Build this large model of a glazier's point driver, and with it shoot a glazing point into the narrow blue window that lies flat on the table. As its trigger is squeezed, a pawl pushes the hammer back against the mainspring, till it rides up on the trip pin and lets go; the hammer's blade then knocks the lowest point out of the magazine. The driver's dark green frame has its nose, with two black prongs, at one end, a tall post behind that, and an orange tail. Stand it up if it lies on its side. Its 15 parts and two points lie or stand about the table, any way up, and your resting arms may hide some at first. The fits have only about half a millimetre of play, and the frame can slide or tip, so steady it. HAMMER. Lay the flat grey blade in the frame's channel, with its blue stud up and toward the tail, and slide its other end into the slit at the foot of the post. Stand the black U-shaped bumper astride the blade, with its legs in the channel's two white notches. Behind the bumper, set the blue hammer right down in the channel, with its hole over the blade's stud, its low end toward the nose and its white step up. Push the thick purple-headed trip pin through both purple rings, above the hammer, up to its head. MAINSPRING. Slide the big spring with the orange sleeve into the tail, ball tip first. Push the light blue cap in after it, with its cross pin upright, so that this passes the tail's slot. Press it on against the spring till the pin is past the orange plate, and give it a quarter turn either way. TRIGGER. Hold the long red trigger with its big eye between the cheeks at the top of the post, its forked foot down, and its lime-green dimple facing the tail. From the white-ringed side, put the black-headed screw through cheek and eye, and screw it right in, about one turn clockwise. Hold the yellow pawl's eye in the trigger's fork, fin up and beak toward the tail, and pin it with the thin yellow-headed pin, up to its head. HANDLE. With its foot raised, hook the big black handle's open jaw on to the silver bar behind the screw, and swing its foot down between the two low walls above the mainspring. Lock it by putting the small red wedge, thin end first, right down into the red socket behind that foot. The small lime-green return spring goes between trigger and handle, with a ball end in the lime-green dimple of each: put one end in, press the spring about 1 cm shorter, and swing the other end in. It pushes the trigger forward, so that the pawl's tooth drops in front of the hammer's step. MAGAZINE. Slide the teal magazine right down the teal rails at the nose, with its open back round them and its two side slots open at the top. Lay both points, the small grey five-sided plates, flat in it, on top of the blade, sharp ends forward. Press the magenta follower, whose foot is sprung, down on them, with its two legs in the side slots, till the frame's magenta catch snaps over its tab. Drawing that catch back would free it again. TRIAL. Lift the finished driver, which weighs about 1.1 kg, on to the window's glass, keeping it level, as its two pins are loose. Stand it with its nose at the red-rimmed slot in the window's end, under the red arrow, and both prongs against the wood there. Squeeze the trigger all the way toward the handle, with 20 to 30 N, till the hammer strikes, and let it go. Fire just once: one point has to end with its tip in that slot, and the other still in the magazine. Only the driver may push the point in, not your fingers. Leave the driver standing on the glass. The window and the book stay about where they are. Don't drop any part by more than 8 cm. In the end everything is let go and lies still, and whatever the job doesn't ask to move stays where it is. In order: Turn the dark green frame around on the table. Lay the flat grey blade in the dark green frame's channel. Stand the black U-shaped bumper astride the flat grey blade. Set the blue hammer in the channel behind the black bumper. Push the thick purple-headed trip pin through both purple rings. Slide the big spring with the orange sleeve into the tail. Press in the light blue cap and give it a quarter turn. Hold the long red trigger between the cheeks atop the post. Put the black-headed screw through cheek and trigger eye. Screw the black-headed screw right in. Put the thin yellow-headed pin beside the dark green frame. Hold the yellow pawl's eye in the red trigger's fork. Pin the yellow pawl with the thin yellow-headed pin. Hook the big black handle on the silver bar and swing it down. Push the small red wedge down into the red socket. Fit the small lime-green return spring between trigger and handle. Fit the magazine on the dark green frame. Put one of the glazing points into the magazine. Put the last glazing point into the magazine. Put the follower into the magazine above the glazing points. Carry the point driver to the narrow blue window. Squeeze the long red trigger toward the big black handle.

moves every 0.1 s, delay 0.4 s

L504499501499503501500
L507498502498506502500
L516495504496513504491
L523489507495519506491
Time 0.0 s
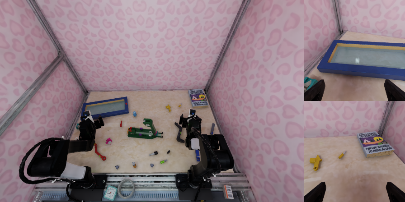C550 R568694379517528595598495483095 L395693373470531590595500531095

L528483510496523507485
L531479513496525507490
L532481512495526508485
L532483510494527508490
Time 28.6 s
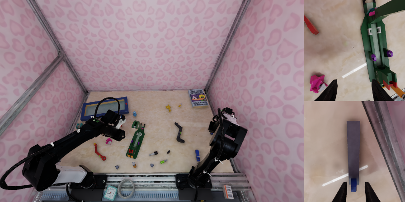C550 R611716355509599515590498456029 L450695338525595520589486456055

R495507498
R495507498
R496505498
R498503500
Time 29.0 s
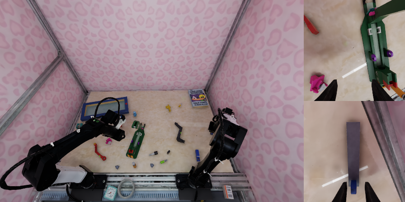C550 R611716355509598515590498456029 L450695338525595520589486456055

hold
hold
hold
hold
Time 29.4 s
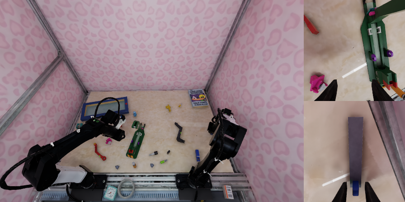C550 R610718355509599514590498456029 L450695338525595520589486456055

hold
R499500499500500500471
R499500499500500500471
R500499500500500500490
R500500499500500500492
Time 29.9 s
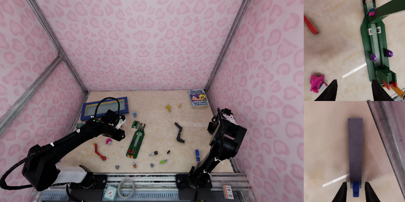C550 R610718355509599514590498456029 L450695338525595520589486456055

R500500499500500500492
R500499499500500500492
hold
hold
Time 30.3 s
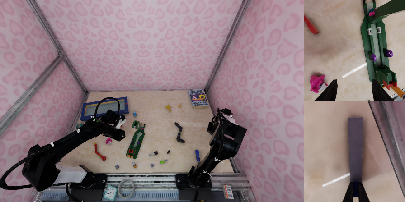C550 R610718355509599514590498456008 L450695338525595520589486456055

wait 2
R500494499
R500488499
R496477500
R492467501
R479464505
R469465510503499499492
R469472510503499499492
R466479508
R465483506
R460484505502501499492
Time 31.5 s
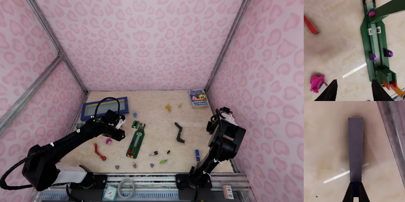C550 R604712355508599512590498457008 L450695338525595520589486456055

R472486503
R473486503502502499492
R471486505502503499492
R463486506502502499492
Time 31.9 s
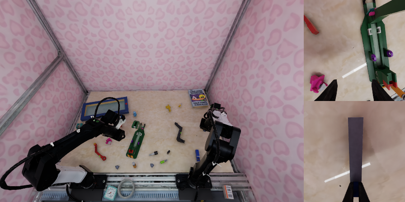C550 R591709358507599513592498460008 L450695338525595520589486456055

R471486505503502500492
R472487503503503500492
R471488503502503500492
R463489503502502499492
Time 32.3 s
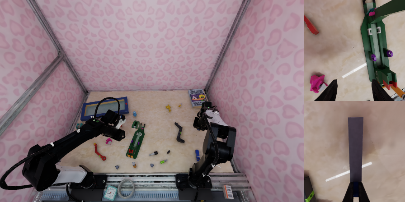C550 R580708360507599513592498462008 L450695338525595520589486456055

R471490503
R472490504503503499492
R471490505503503499492
R464490506503503499492
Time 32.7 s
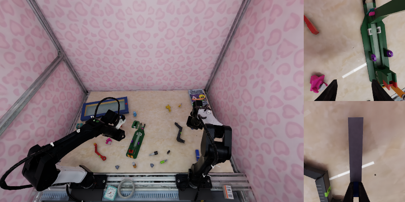C550 R569707361507599513593498463008 L450695338525595520589486456055

R472490506503502500492
R473490508503503500492
R470490511503503500492
R462491513503502500492
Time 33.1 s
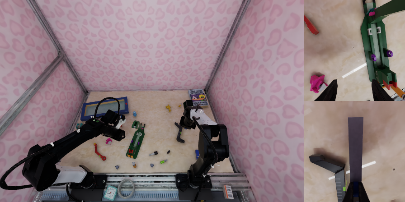C550 R558707361507599513593498464008 L450695338525595520589486456055

R470493510
R472495509502502500492
R470495509502503499492
R462496511502502499492
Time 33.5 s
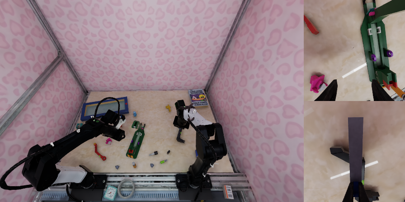C550 R547706362507599514594499465008 L450695338525595520589486456055

R470495510
R471497509502502500492
R471499509502503499492
R467500510502502499492
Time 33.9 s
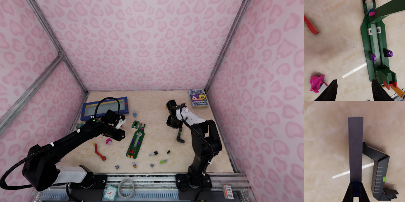C550 R536707363507599514594498466008 L450695338525595520589486456055

R470500508
R477500507
R482500508503502500492
R484500509503502500492
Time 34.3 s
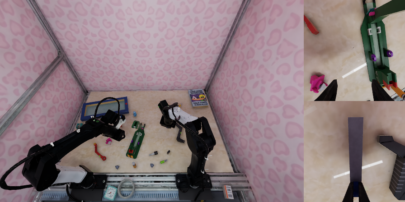C550 R526709364507599514594498467008 L450695338525595520589486456055

R486500510503502500492
R485498511504501500492
R487497511504501500492
R490496511504501500492
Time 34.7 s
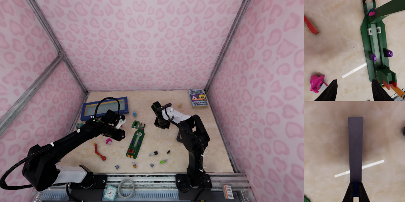C550 R520712363507599513594498467008 L450695338525595520589486456055

R493498511504501500492
R494500510504501500492
R494501510504501500492
R495501509503500500492
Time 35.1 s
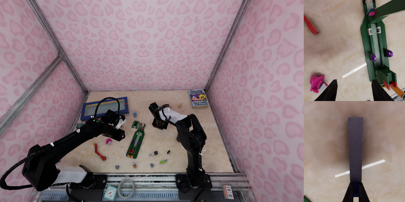C550 R516713363507599513594497467008 L450695338525595520589486456055

R497499508
R498498507
R498497507
R498497507
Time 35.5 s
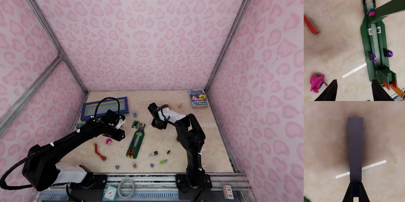C550 R515715364507599514594498466008 L450695338525595520589486456055

R498497506
R498496506
R498496506
R498496504
R499498502
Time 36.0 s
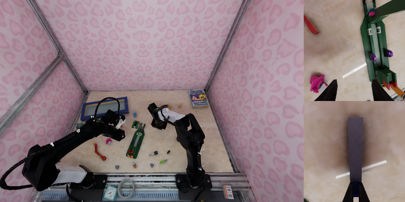C550 R515715365507599514594498466008 L450695338525595520589486456055

hold
hold
hold
R500502499
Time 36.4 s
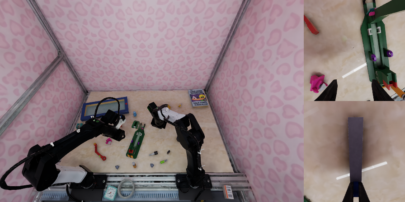C550 R514714366507598516594499466008 L450695338525595520589486456055

R500504499
R500507499
R501510499500501500492
R501509499
R502510497
R503510496
R504510495
R504510494
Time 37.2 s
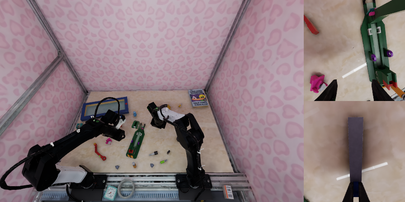C550 R514715367506598517594500466008 L450695338525595520589486456055

R504509494
R504508494
R504507495
R504507494
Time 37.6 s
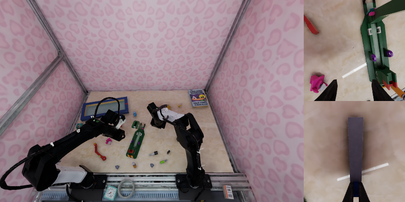C550 R513716368506598517594500466008 L450695338525595520589486456055

R504507494
R503506495
R502503497
hold
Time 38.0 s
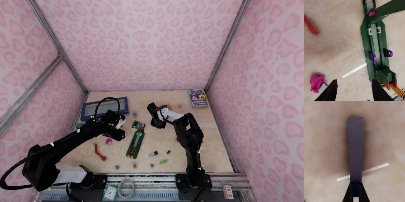C550 R514716367506598517594500466008 L450695338525595520589486456055

hold
R501501499500500499514
R501501499500500499514
R501501499500500499511
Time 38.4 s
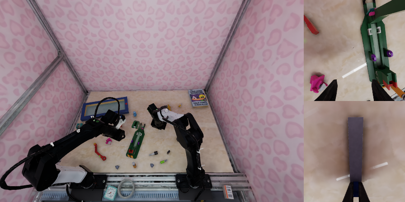C550 R514718366507598516594499465008 L450695338525595520589486456055

hold
hold
hold
hold
hold
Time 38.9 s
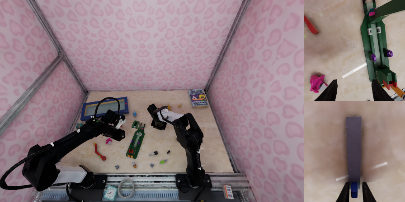C550 R515718366508598516594498465021 L450695338525595520589486456055

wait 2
R499495500 L496501505498502499500
R499490499 L492503511496504497500
R498482498 L485505522492508494500
R498474498 L483507527490513491500
R498473500 L489505520491513492500
R499472501502495502500 L490505517490517490500
R500470503502492502500 L490504516489519489500
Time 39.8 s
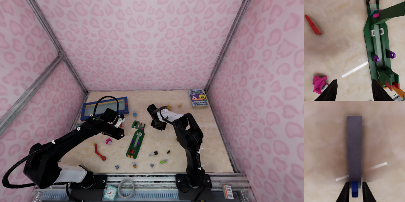C550 R514718365508598515594497465021 L447696342526595517589483457055

R500471504503491502500 L492503514490516489500
R498471506503485502500 L487505514488516489500
R498474505502481502500 L489503509486517488500
R497476505502482503500 L492502507487515489500
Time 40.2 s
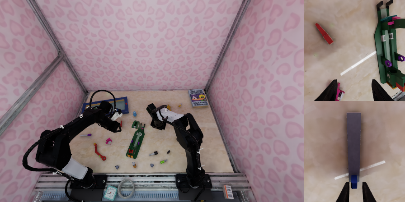C550 R514715364510599514595495468021 L441698354534594505583472451055

R496475506501479503506 L492503501488513490500
R496474506501476504506 L496501494488512491500
R496473507501473504506 L500498492491509492500
R496474506500471504500 L502499489493506494500
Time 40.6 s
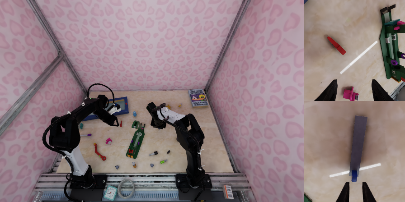C550 R514712365509598515598494481021 L434700365542591494575462446055

R496475505500470504500 L504498484493504495500
R496477504500469504500 L505498486494503496500
R497480502500469504500 L505498489495502496500
R497481501500468504500 L505499490495501496500
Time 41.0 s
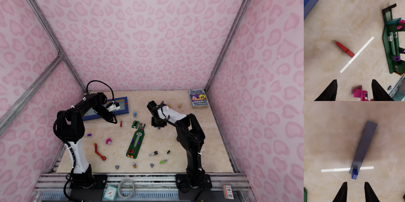C550 R514710366506599514600493504029 L432701367545588485568456442055

R497481502501468504500 L504500492496501497500
R497480502501468505500 L503501494497500498500
R496480502501469505500 L501501496
R496480502501469505500 L501501498
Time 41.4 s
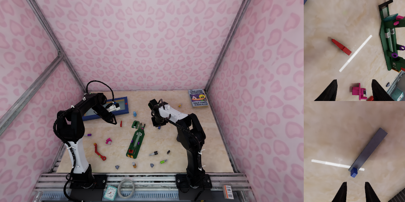C550 R515709366504599512595492531029 L432700365546587482566453442055

R496481502501469505500 L500501498
R496484502500468505500 L500502499
R497488501500469505500 L500502499
R496491500500470505500 L500502499
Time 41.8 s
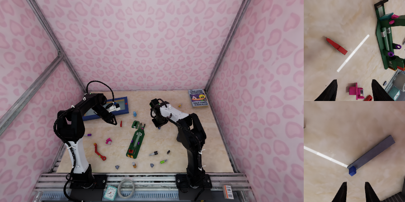C550 R515709366501599511582493557029 L433699364548586481565451443055

R496493499499477504500 L500502499
R496496499499477504500 L500502499
R496498499498477504500
R497499499498480504500
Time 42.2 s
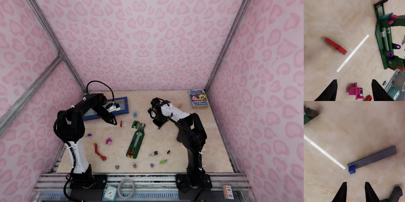C550 R516708367498600509563494577029 L433699364548586480565451443055

R497500498498482504500
R497501498498484504500
R496501498498488504500
R497500498497493504500
